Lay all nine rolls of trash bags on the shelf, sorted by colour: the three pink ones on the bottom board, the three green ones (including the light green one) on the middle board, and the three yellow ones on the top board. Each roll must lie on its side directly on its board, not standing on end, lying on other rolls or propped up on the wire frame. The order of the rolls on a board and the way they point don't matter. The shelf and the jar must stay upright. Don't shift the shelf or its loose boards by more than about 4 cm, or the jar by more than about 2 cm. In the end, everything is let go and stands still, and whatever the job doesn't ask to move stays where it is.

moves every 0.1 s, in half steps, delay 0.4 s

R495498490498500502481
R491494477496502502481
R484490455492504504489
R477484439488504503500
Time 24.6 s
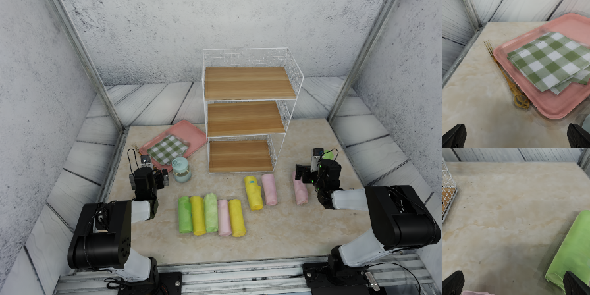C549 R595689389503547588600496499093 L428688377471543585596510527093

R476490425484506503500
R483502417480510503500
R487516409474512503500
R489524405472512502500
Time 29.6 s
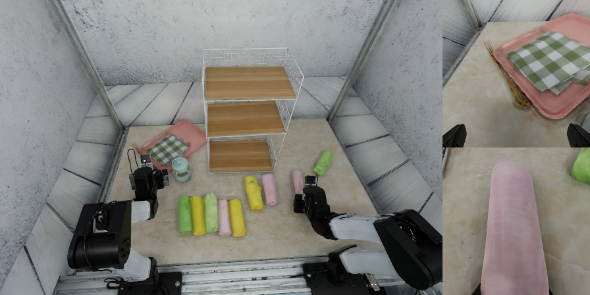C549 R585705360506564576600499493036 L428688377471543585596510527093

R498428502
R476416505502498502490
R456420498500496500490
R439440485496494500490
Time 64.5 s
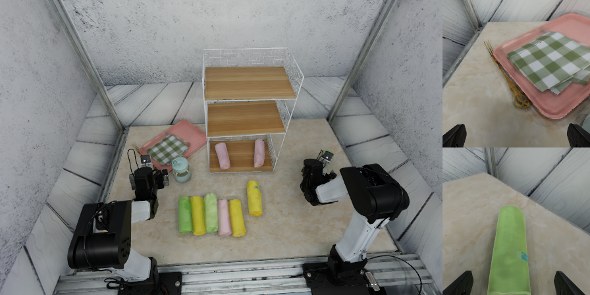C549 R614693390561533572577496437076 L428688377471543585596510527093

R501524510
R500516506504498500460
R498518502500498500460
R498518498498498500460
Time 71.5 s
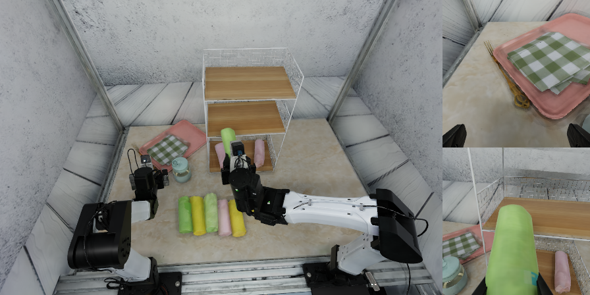C549 R510635363483511598598496518035 L428688377471543585596510527093

R502494498
R500496498
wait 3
R498498496506500500490
R499494490512498501490
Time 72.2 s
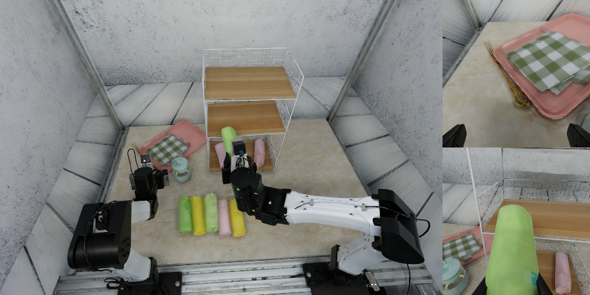C549 R511634362483511598598497518035 L428688377471543585596510527093

R500490504522500503490
R503498522526502501490
R499504552520502499490
R490514576512502497490
R485526591506500494490
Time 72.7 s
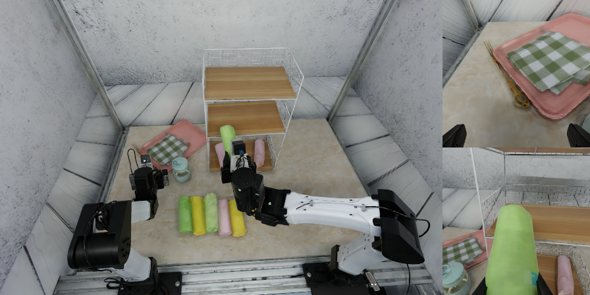C549 R510632362481507598598498519035 L428688377471543585596510527093

R477524593502498494490
R473520591500496496490
R473524591500494496490
R473530591498494496490
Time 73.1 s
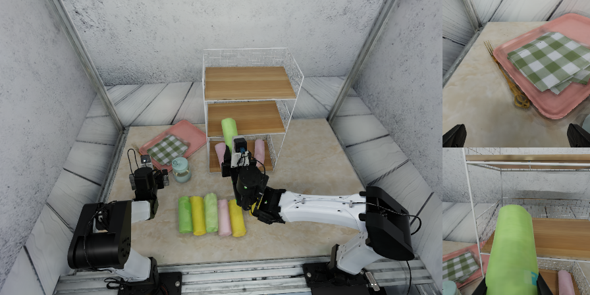C549 R510630370484496599599498516035 L428688377471543585596510527093

R473538587496494494490
R476536563496494494490
R479538555494494494490
R481540551494496492490
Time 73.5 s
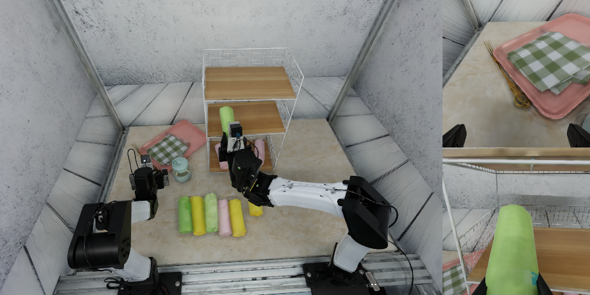C549 R508629383485494599599499515035 L428688377471543585596510527093

R483542553492498492490
R488546541492498492490
R490550535492498492490
R490550534492498492490
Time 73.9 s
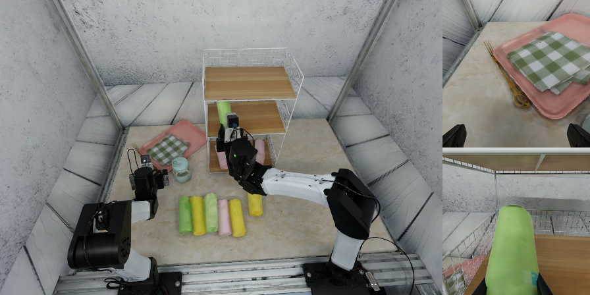C549 R506629392483493598599500517035 L428688377471543585596510527093

R490548535492498494490
R492548536492498494490
R494546532492498494490
R494548530492500494490
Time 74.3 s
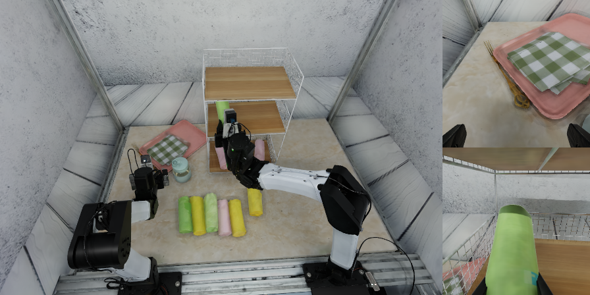C549 R505629397483493598599499517035 L428688377471543585596510527093

R492550530492500494490
R492552530492500494490
R495550526492500494524
R497546520492500494524
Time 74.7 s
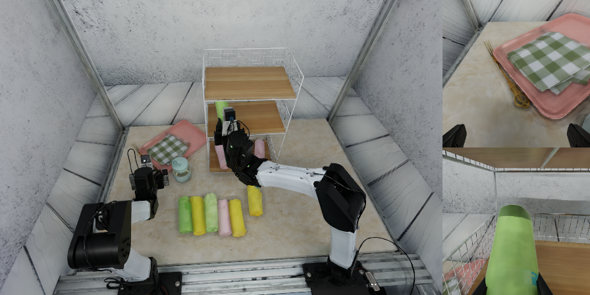C549 R504630400483493598598499517035 L428688377471543585596510527093

R499542518492500494521
R497544516492500494500
R497546516492500494500
R497544514492500494500
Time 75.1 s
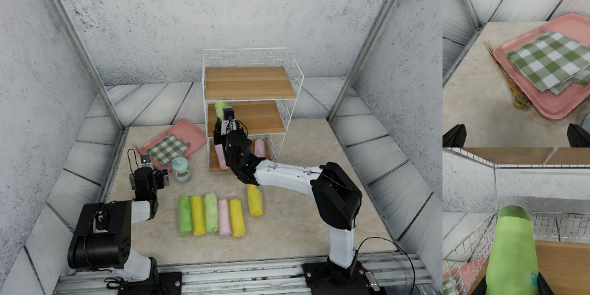C549 R503631401483493598598498517047 L428688377471543585596510527093

R497534510494500496500
R500520504
R500512500
R500510500
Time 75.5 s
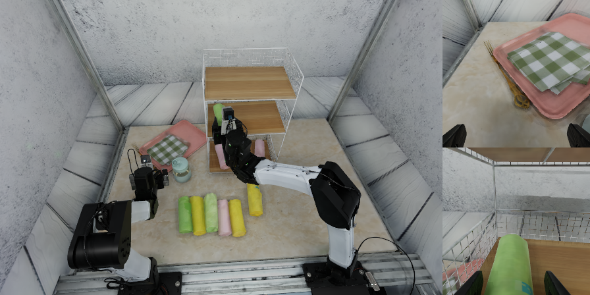C549 R503634403483495598598497517058 L428688377471543585596510527093

R500510500
R500510500
R500510502
R500510500
R500510500
R500510500
R500510500
R500510500
R500510500
R500510500
R500510500
R500510500
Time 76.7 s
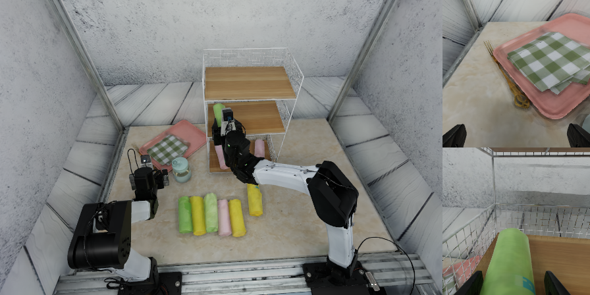C549 R503635403483495598598498517058 L428688377471543585596510527093

R500510500
R500510500
R500510500
R503506488
R505500476
R509500452
R512496433496500496500
R516490421
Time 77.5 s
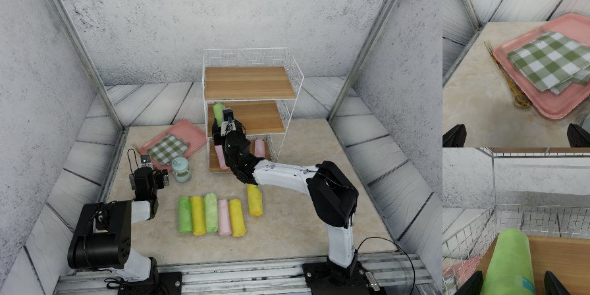C549 R503635403482495598598498518058 L428688377471543585596510527093

R519478417
R523466415502506502500
R527456413506508506500
R535456414502508508509
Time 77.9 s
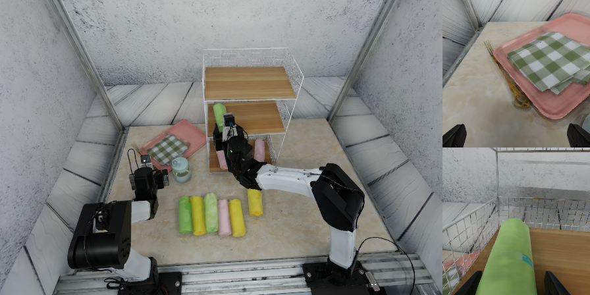C549 R504638397480497598598496520058 L428688377471543585596510527093

R541456414497510510509
R546458422491510514505
R550464429487512515500
R552484435483512513500
